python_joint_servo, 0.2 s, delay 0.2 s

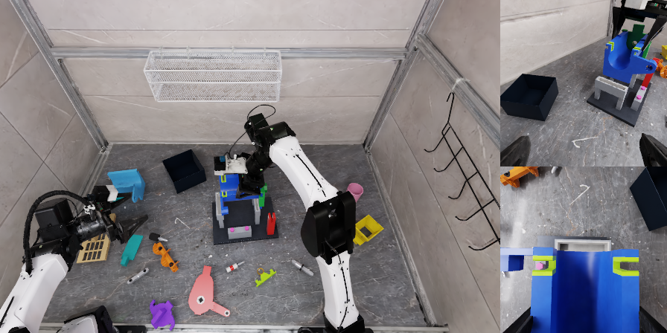R joints 25 123 124 -76 -27 -70, 385 -37 198, 0 50 -86, 99 12 7, 78. L joints 19 58 32 -9 63 31, 288 247 217, 65 -72 -24, -74 -67 0, 94. Camera -115 -77 873, 65 1 -76, 1 -100 0
right.servo_j([0.445, 2.145, 2.156, -1.334, -0.464, -1.217])
right.gripper.move(0.078)
left.servo_j([0.331, 1.006, 0.554, -0.150, 1.100, 0.549])
left.gripper.move(0.094)

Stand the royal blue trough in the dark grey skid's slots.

right.servo_j([0.471, 2.140, 2.143, -1.289, -0.443, -1.201])
right.gripper.move(0.036)
